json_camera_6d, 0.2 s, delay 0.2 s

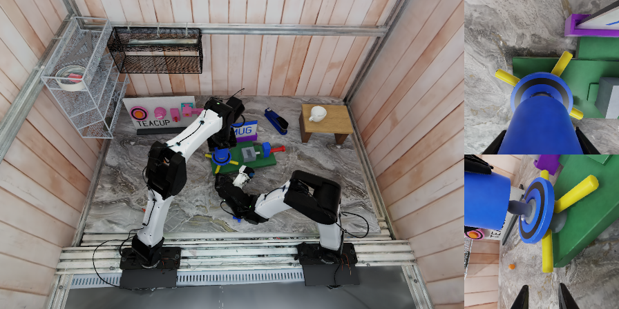R -45 90 996, -41 -50 77, 48 60 64, 28. L -42 -25 994, -5 41 91, 97 -18 13, 56. Camera 950, 2 -54 -84
{"right": {"position": [-0.045, 0.090, 0.996], "rotation": [0.778, -0.628, 0.002, 0.480, 0.597, 0.643], "gripper": 0.028}, "left": {"position": [-0.042, -0.025, 0.994], "rotation": [-0.223, -0.893, 0.392, 0.974, -0.184, 0.134], "gripper": 0.056}}

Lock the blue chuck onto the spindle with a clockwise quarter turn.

{"right": {"position": [-0.045, 0.090, 0.996], "rotation": [0.778, -0.628, 0.002, 0.480, 0.597, 0.643], "gripper": 0.028}, "left": {"position": [-0.043, -0.023, 0.998], "rotation": [-0.223, -0.891, 0.395, 0.973, -0.183, 0.137], "gripper": 0.015}}
